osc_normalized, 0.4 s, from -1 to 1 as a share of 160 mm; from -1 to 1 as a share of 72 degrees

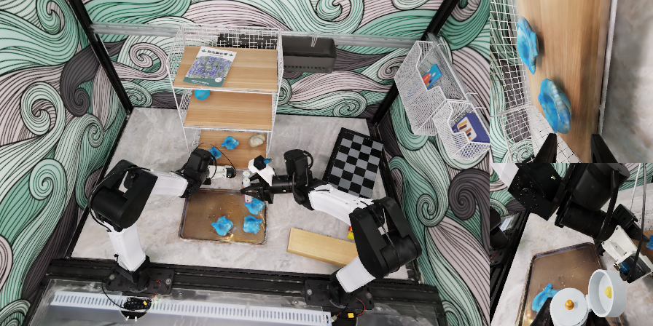R 271 -2 158, 3 95 -32, 97 -10 -21, 27. L 426 150 43, 78 -8 -63, -63 0 -78, 30. Camera -132 -21 894, 56 3 -83, 6 -100 1

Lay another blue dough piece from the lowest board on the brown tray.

[0.000, 0.000, 0.000, 0.000, 0.000, 0.000, 1.00, 0.112, -0.030, 0.006, -0.010, 0.002, -0.003, 0.33]
